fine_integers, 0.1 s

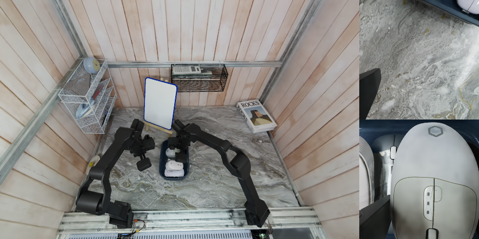R 335 55 59, 1 33 -94, 100 -4 0, 58. L 266 226 136, 7 -17 -98, -92 -39 0, 86. Camera -111 50 901, 64 -1 -77, -2 -100 0
33452,5536,5900,-20787,-19993,-3568,5763,26593,22636,13649,25273,-16747,2248,8556

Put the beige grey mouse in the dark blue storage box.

33542,5469,4966,-20845,-19852,-3530,5542,26614,22639,13650,25280,-16743,2246,8569
